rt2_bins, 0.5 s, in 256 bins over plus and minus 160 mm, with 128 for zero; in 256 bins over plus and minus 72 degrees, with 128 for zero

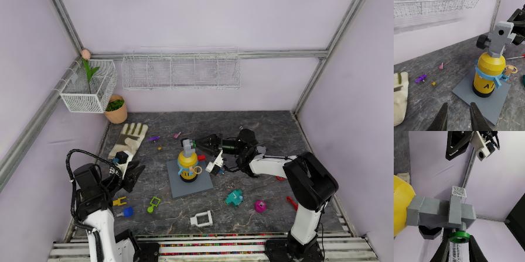R 332 53 260, 7 99 10, -25 -8 96, 25. L 256 273 229, 76 -58 -30, -61 -80 -1, 25. Camera -110 67 878, 63 -2 -77, -2 -100 0

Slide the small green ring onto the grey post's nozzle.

0 126 134 129 127 128 129 255 128 128 128 128 128 128 187
